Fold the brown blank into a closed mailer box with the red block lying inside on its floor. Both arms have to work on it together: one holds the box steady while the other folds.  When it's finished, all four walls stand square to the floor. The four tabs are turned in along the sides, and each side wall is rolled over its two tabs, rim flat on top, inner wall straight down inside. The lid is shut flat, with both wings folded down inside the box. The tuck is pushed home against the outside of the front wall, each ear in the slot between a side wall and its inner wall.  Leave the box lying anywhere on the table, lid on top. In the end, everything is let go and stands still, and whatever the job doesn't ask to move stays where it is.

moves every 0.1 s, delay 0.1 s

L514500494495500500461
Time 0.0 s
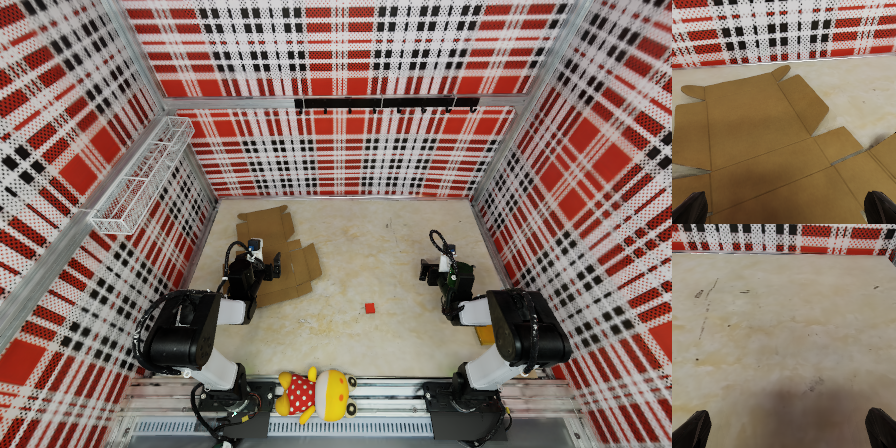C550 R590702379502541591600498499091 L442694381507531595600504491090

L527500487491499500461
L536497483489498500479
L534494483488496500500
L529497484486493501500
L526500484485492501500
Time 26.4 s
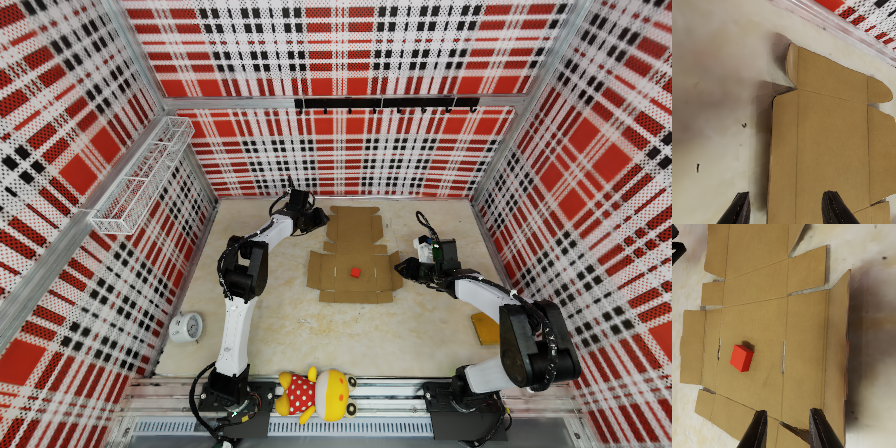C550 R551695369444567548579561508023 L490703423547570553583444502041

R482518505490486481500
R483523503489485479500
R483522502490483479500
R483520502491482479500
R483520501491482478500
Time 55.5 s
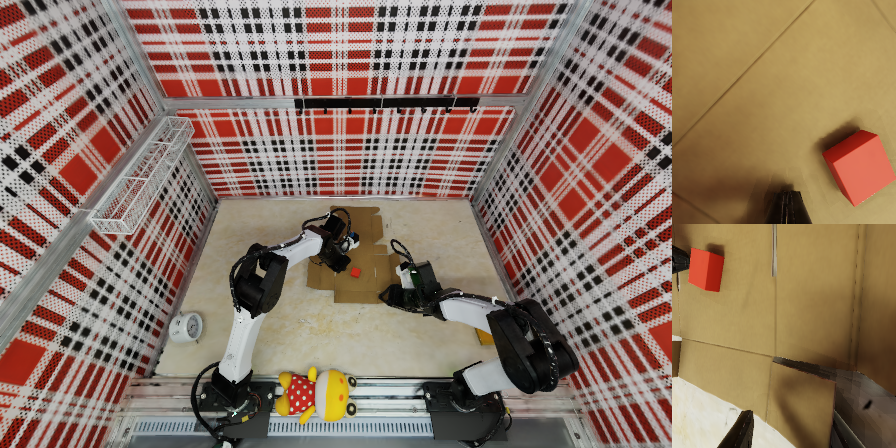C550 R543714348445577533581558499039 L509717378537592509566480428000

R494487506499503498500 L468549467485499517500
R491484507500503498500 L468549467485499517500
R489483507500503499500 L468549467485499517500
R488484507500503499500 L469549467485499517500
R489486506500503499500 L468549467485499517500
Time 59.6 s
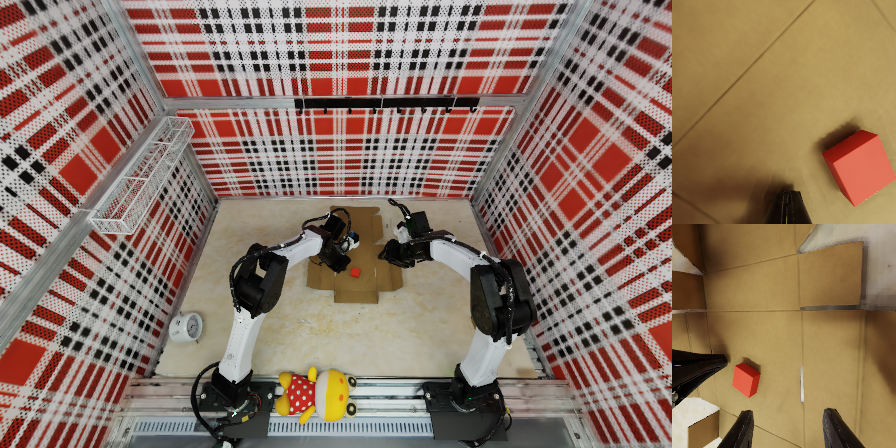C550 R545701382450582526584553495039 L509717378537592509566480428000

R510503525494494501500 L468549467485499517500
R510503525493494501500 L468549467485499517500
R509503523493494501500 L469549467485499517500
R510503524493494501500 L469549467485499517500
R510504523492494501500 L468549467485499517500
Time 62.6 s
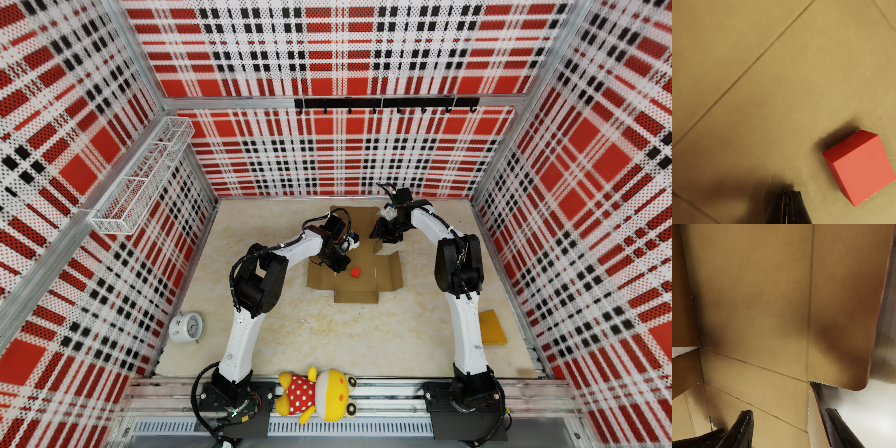C550 R538707405449584515585552499039 L509717378537592509566481428000

R492500494496501500500 L469549467485499517500
R494500496497501500500 L468549467485499517500
R495501497 L468549467485499517500
R496503496 L468549467485499517500
R496503497 L468549467485499517500
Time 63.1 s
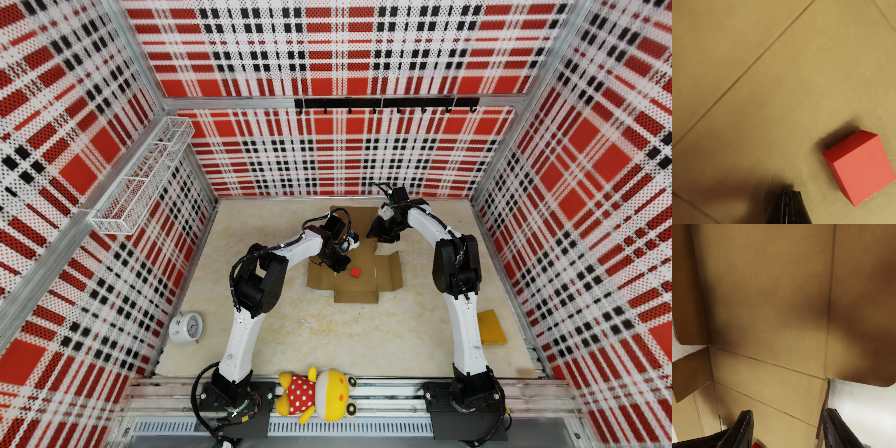C550 R536707405449585515585552497039 L509717378537592509566481428000

R496503497 L468549467485499517500
R497503497 L469549467485499517500
R498503497 L469549467485499517500
R499503497 L468549467485499517500
R499503497 L468549467485499517500
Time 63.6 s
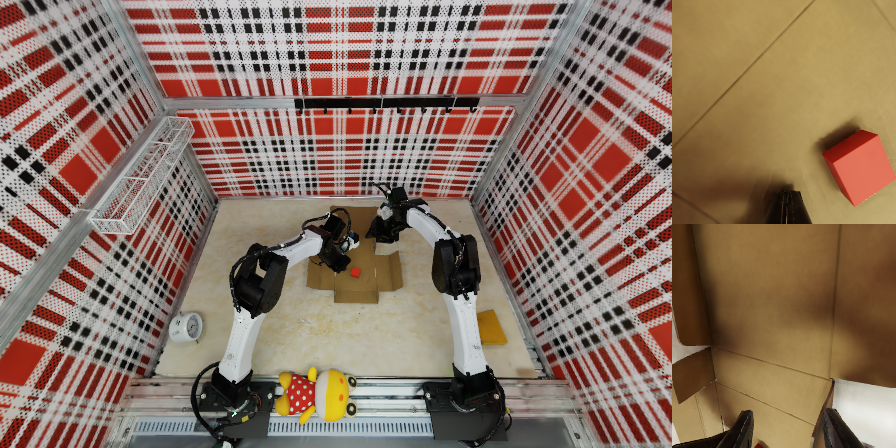C550 R535706405449585515585552497039 L509717378537592509566481428000

R499503497 L468549467485499517500
R499503497 L469549467485499517500
R499502497 L469549467485499517500
R499501498 L469549467485499517500
L468549467485499517500
L468549467485499517500
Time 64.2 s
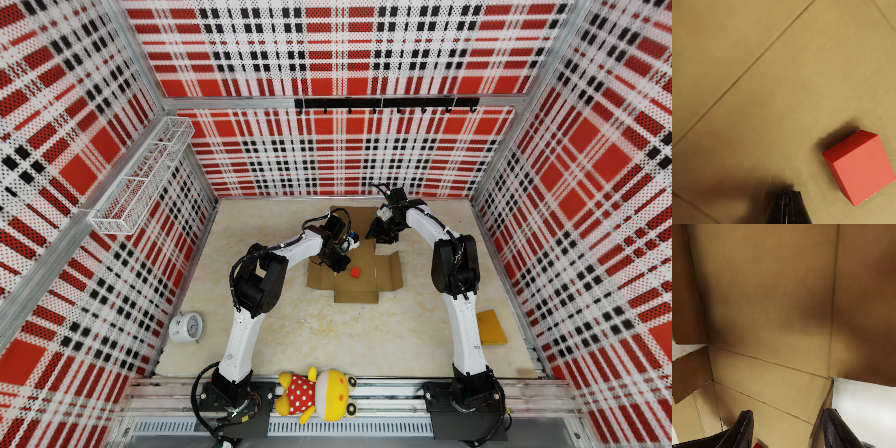C550 R535707404449585514585552496039 L509717378537592509566481428000

L468549467485499517500
L468549467485499517500
R497499499 L469549467485499517500
R495498498 L469549467485499517500
R502485497 L468549467485499517500
R510472496 L468549467485499517500
R518474507506503501500 L468549467485499517500
R521478517512506502500 L469549467485499517500
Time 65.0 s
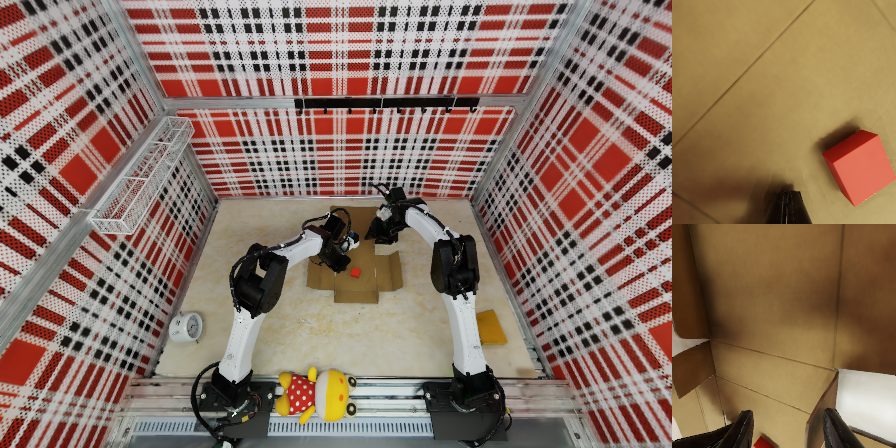C550 R535706403449585512586551495039 L509717378537592509566481428000

R524482526517508503500 L469549467485499517500
R525481533522510503500 L469549467485499517500
R523478540525512503500 L468549467485499517500
R522475543527512503500 L468549467485499517500
R523473546528513502500 L468549467485499517500
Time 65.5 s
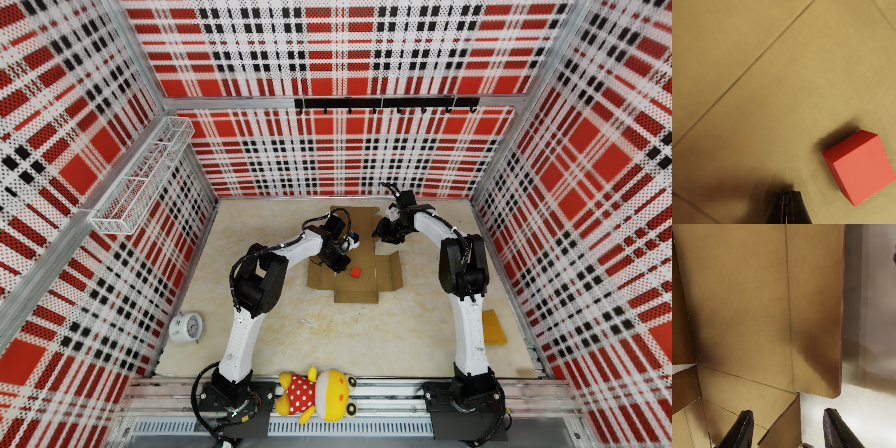C550 R543709410449582528584554493039 L509717378537592509566481428000

R524472546529514502500 L468549467485499517500
R518479537524511502500 L468549467485499517500
R510485527519507501500 L469549467485499517500
R503490520515504501500 L469549467485499517500
R501498515512503500500 L469549467485499517500
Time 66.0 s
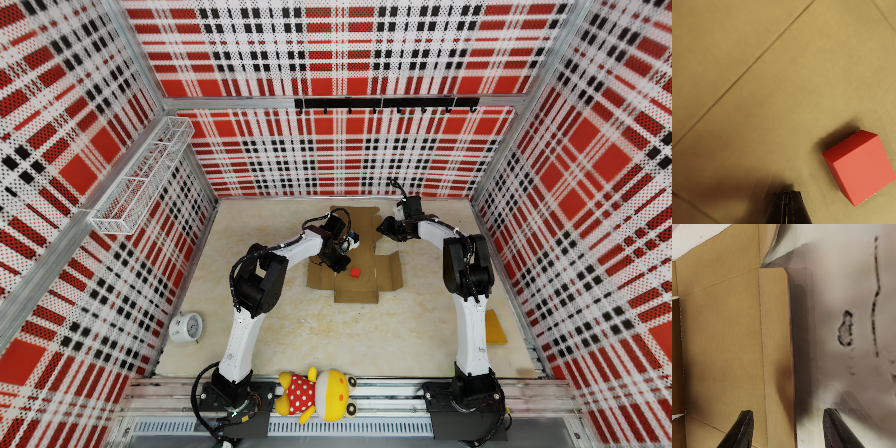C550 R547712418452574547582557494039 L509717378537592509566481428000

R502503511509503500500 L468549467485499517500
R502506509507503500500 L468549467485499517500
R501508508505502500500 L468549467485499517500
R500512506504502499500 L468549467485499517500
R497509504503501499500 L468549467485499517500
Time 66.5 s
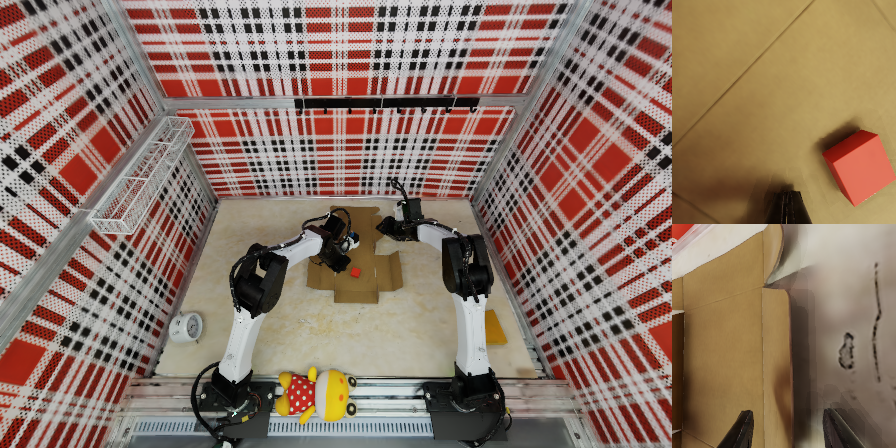C550 R547714421452571551581558496039 L509717378537592509566481428000

R494503504503501499500 L468549467485499517500
R493502502 L469549467485499517500
R493501503 L469549467485499517500
R495501503502502499500 L468549467485499517500
R495499504502502499500 L468549467485499517500
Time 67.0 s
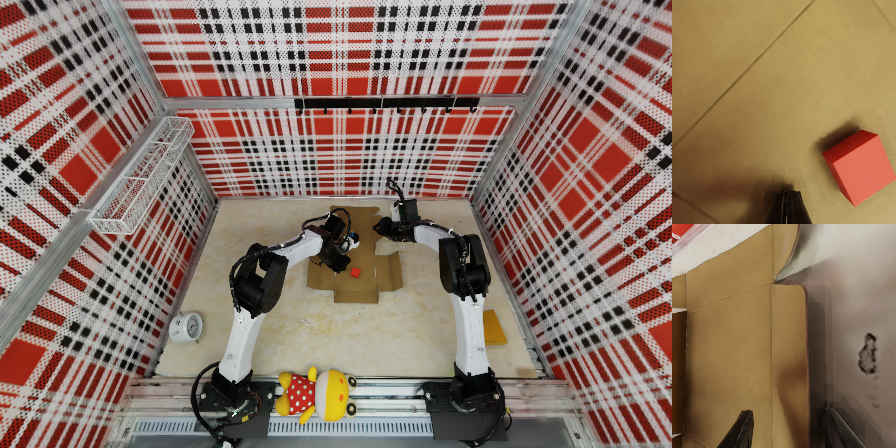C550 R543714421452571551581558497039 L509717378537592509566481428000

R495498505502502499500 L468549467485499517500
R495497505502502499500 L469549467485499517500
R498498505502502499500 L468549467485499517500
R501498505502502499500 L468549467485499517500
R503498506502502499500 L468549467485499517500
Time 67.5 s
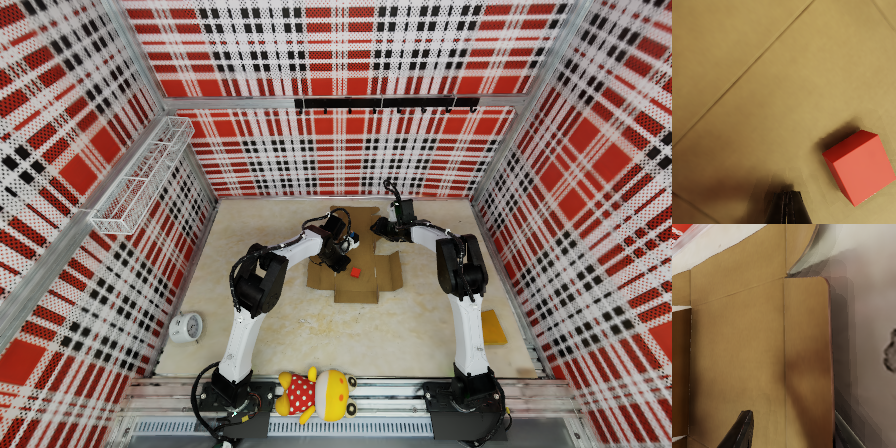C550 R541714420452571551581558497039 L509717378537592509566481428000

R503498506502502499500 L469549467485499517500
R503498506503502499500 L469549467485499517500
R503498504502502499500 L468549467485499517500
R503498504 L468549467485499517500
R502498503 L468549467485499517500
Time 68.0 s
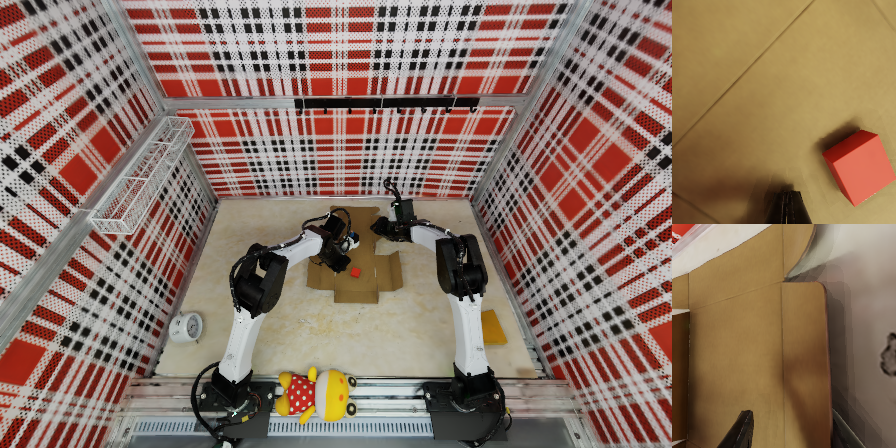C550 R541714421453571552582557496039 L509717378537592509566481428000

R501498503 L469549467485499517500
R501498502 L469549467485499517500
R500498501 L468549467485499517500
R500498501 L468549467485499517500
L468549467485499517500
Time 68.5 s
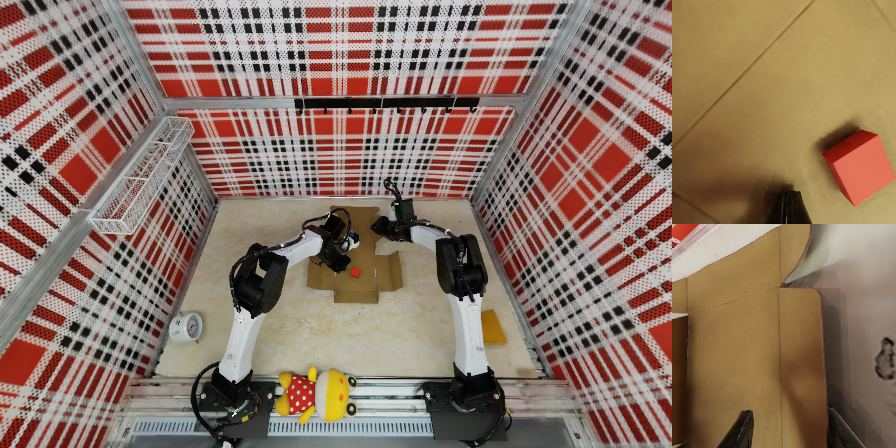C550 R542713422454571553582557496039 L509717378537592509566481427000

L469549467485499517500
L468549467485499517500
R499498500500499500460 L468549467485499517500
R498497501500498500460 L468549467485499517500
R498497501500498500482 L469549467485499517500
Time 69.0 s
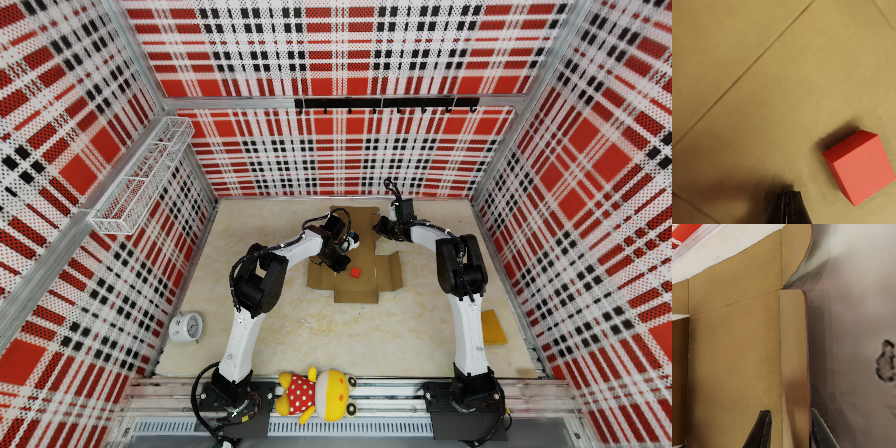C550 R541713422452570553582558497001 L509717378537592509566481427000

L469549467485499517500
L469549467485499517500
L468549467485499517500
R500496500501500497499 L468549467485499517500
R500492500503500495499 L468549467485499517500
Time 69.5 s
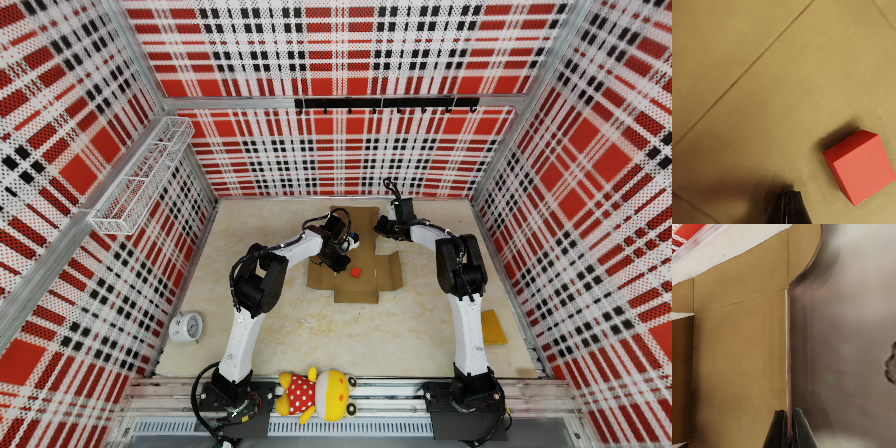C550 R541713422452570553582557497001 L509717378537592509566481427000

R500485498506500492499 L469549467485499517500
R499478496509500488499 L469549467485499517500
R498471493512501485499 L468549467485499517500
R498464489514501485499 L468549467485499517500
R499460485515502486499 L468549467485499517500
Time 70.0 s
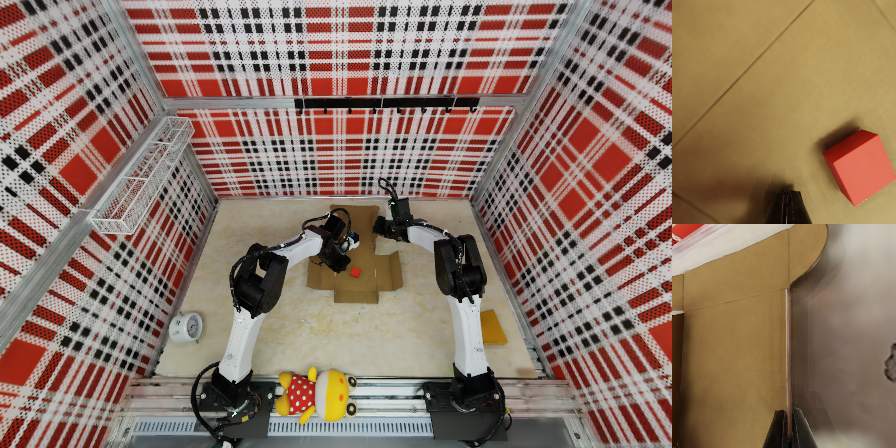C550 R540711422462572559589546501001 L509717378537593509566481427000

R499457482514502488499 L469549467485499517500
R498460478514501490499 L468549467485498517500
R498465476513501492499 L468549467485498517500
R498471475512500493499 L468549467485498517500
R498477476511500494499 L468549467485498517500
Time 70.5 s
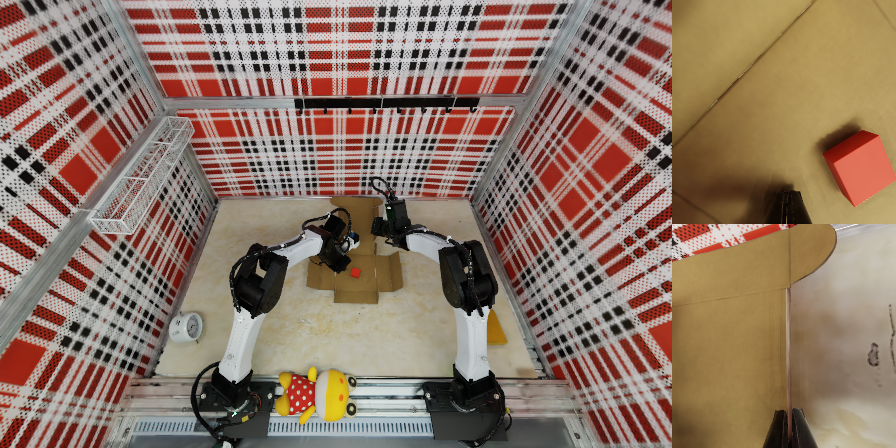C550 R540699416473565571594534505001 L509717378537593509566481427000

R498482480508500495499 L469549467485498517500
R498486481507500495499 L468549467485498517500
R499488482506500495499 L468549467485498517500
R499489481506500496499 L468549467485498517500
R498490482504500496499 L468549467485498517500
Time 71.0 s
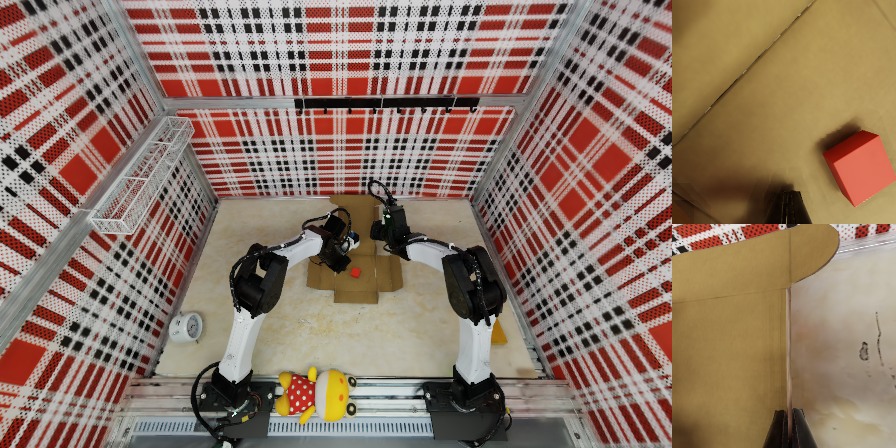C550 R540696412477559577596528507001 L509717378537593509566481427000

R498491482504500497499 L468549467485498517500
R498492482504499497499 L468549467485498517500
R498493481504499497499 L468549467485498517500
R498494484502499498499 L468549467485498517500
R499495487 L468549467485498517500
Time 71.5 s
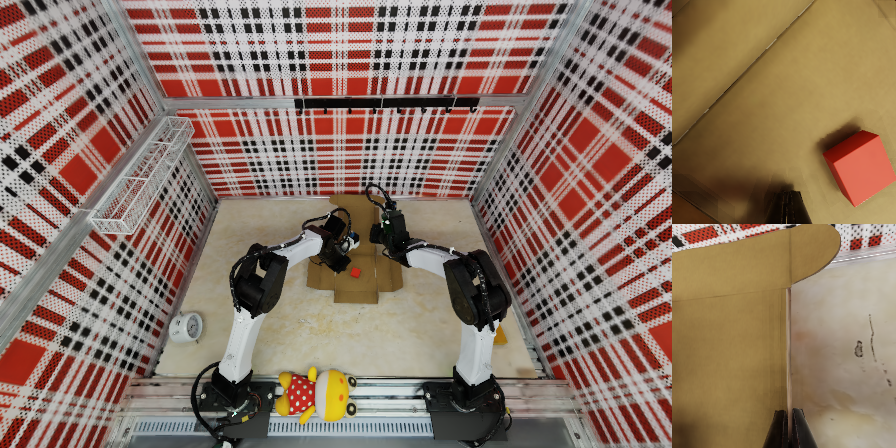C550 R539694409480556581597525507001 L509717378537593509566481427000

R499496489 L468549467485498517500
R499497489 L468549467485498517500
R499496489 L468549467485498517500
R499496489 L468549467485498517500
R499497490 L468549467485498517500
R499497494 L468549467485498517500
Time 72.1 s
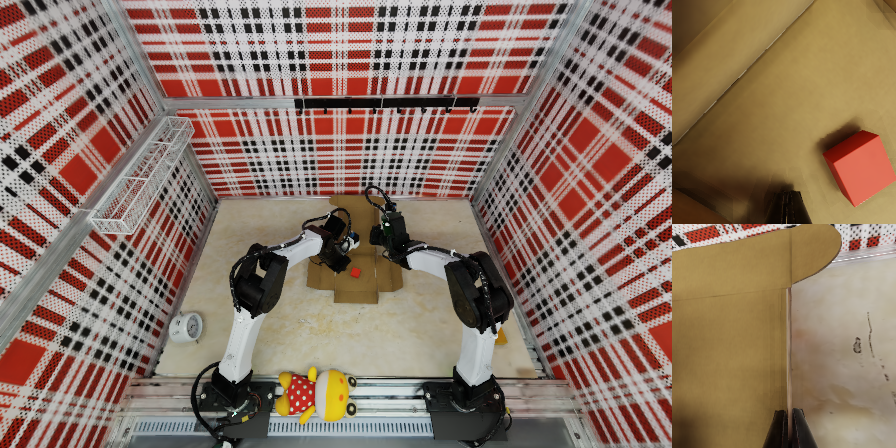C550 R539694407480556581597524507001 L509717378537593509566481427000

R499498497 L468549467485498517500
R499498498 L468549467485498517500
R499498498 L468549467485498517500
R499499499 L468549467485498517500
L468549467485498517500
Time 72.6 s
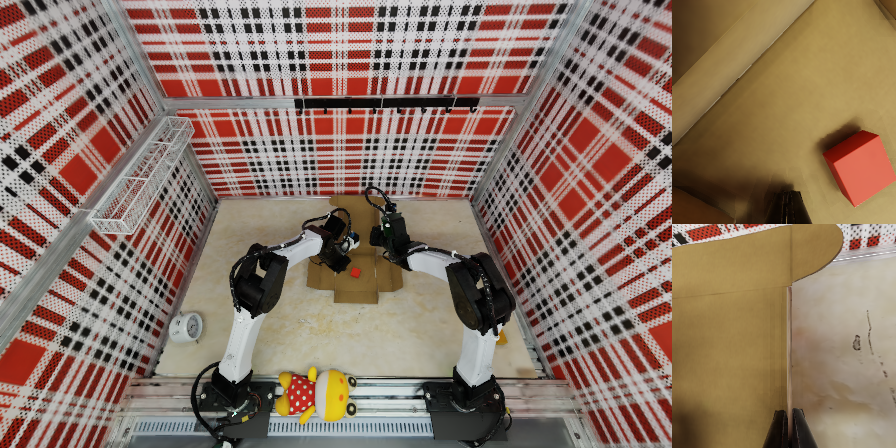C550 R539694406480556581597524508001 L509717378537593509566481427000

L468549467485498517500
L468549467485498517500
R500499498 L468549467485498517500
R500499496 L468549467485498517500
R500499497 L468549467485498517500
L468549467485498517500
L468549467485498517500
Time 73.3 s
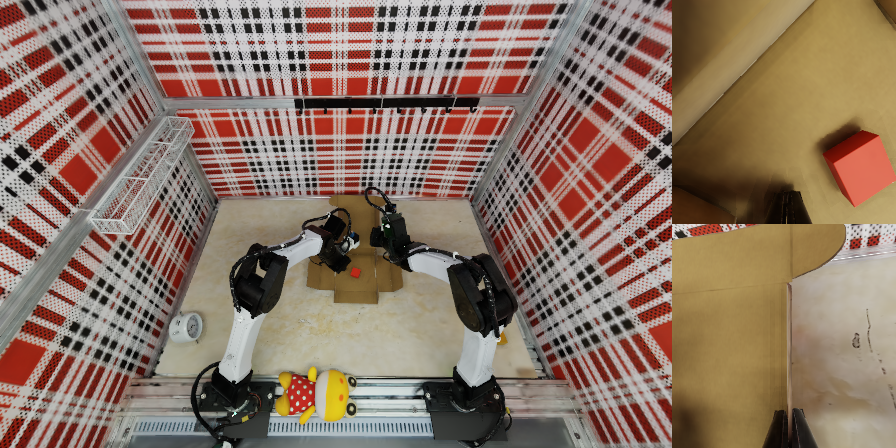C550 R539693405480556580597523508001 L509717378537593509566481427000

L468549467485498517500
L468549467485498517500
L468549467485498517500
L468549467485498517500
L468549467485498517500
R500501500500500500533 L468549467485498517500
R500501500500500500533 L468549467485498517500
R500500501501500500522 L468549467485498517500
R501498503 L468549467485498517500
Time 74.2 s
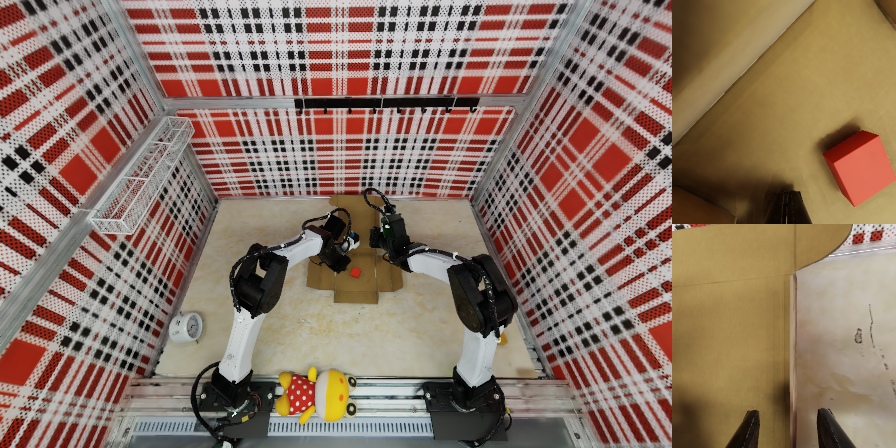C550 R539694404479557579597523509033 L509717378537593509566481427000

R501498504 L468549467485498517500
R501497504 L468549467485498517500
R500495503499497507500 L468549467485498517500
R499493502496494512500 L468549467485498517500
R496491501494490517500 L468549467485498517500
R496488500492489519500 L468549467485498517500
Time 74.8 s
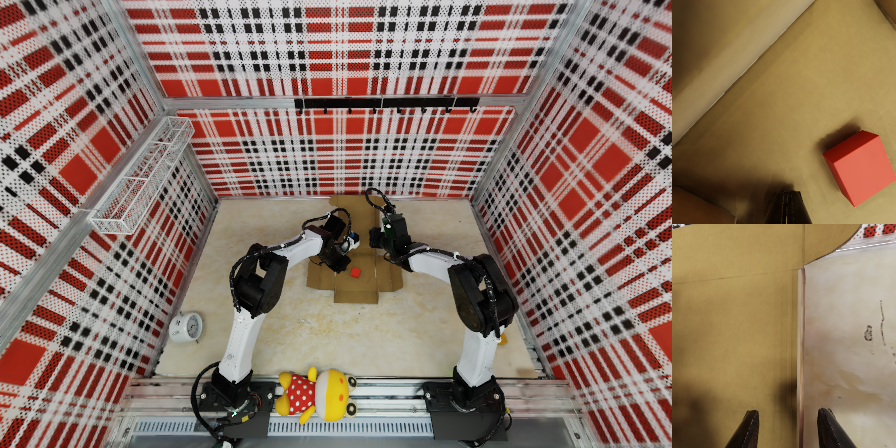C550 R539694404471558577594530512033 L509717378537593509566481427000

R493487499491487521500 L468549467485498517500
R489485498491486522500 L468549467485498517500
R485484499494489517500 L468549467485498517500
R483486499497492511500 L468549467485498517500
R483490499498495506500 L468549467485498517500
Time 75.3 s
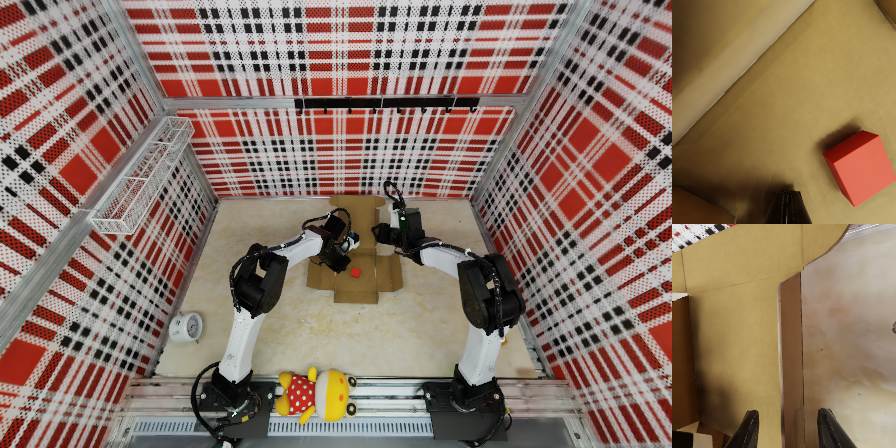C550 R538691404452556568585550518033 L509717378537593509566481427000

R485492500499497503500 L468549467485498517500
R485493501499498502500 L468549467485498517500
R488494502 L468549467485498517500
R491495503 L468549467485498517500
R494496504 L468549467485498517500
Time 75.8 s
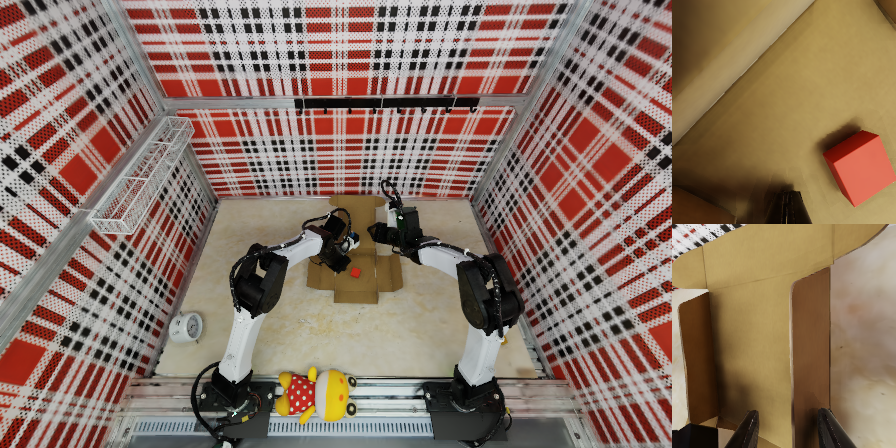C550 R535690403449555566583552520033 L509717378537593509566481427000

R495496504 L468549467485498517500
R495496504 L468549467485498517500
R495497504 L468549467485498517500
R496498504 L468549467485498517500
R498502502 L469549467485498517500
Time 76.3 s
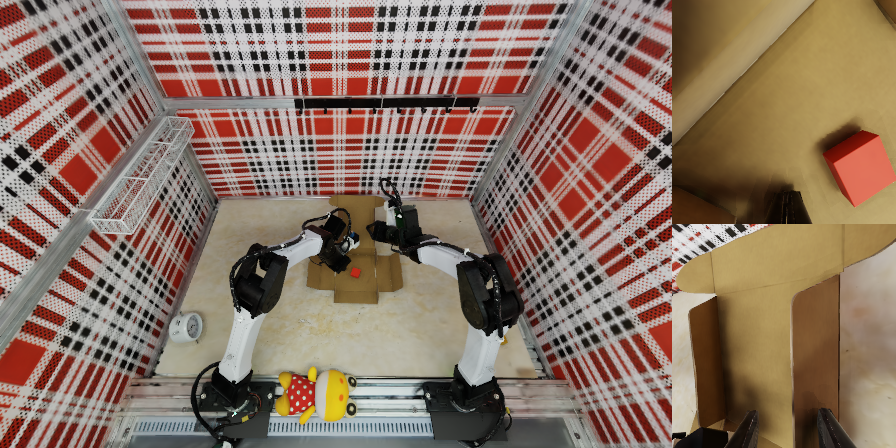C550 R533688404449554567582553521033 L509717378537593509566481427000

R500506500 L468549467485498517500
R500508499 L468549467485498517500
R500507500 L468549467485498517500
R500506500 L468549467485498517500
R500505500 L468549467485498517500
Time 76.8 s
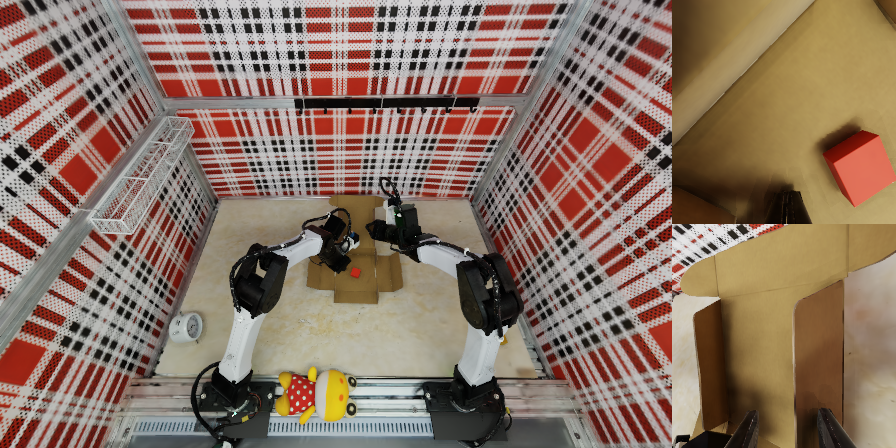C550 R533689404449555566583553520033 L509717378537593509566481427000

L468549467485498517500
L468549467485498517500
L468549467485498517500
R508493499500500500540 L468549467485498517500
R515486498500500500540 L468549467485498517500
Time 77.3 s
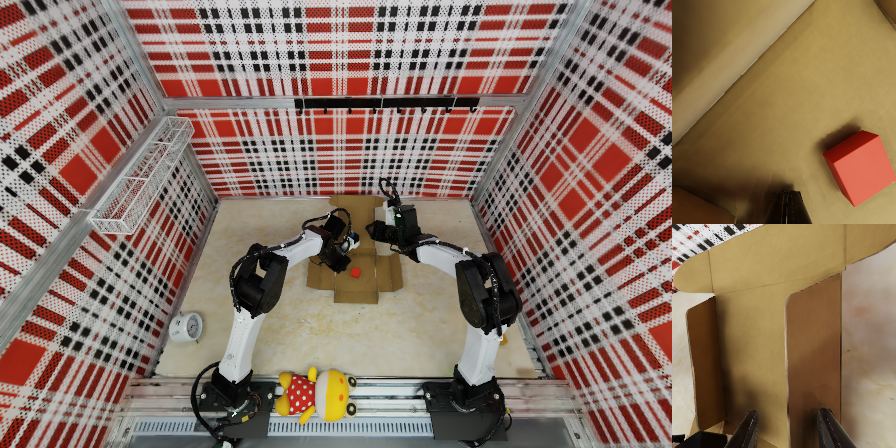C550 R533689404449556566583553520051 L509717378537593509566481427000

R521480497500500500522 L468549467485498517500
R525471496 L468549467485498517500
R525468511505497506500 L468549467485498517500
R522467525508494511500 L468549467485498517500
R514474523508494510500 L468549467485498517500
